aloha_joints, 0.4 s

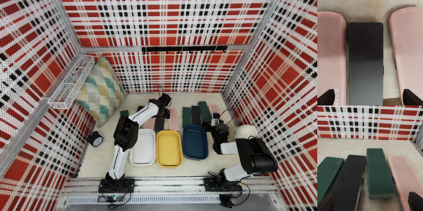R joints 1 88 16 58 2 -3, 383 -303 116, 97 -2 -25, -1 -100 4, 88. L joints -34 124 106 -51 -10 -26, 434 41 95, 37 -6 -93, -11 -99 2, 81. Camera -118 54 888, 64 0 -77, -1 -100 -1
[-0.597, 2.172, 1.844, -0.882, -0.168, -0.459, 0.93, 0.018, 1.542, 0.286, 1.007, 0.036, -0.048, 1.00]

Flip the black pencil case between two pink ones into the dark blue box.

[-0.602, 2.183, 1.849, -0.919, -0.163, -0.465, 0.92, 0.018, 1.542, 0.286, 1.007, 0.036, -0.048, 1.00]
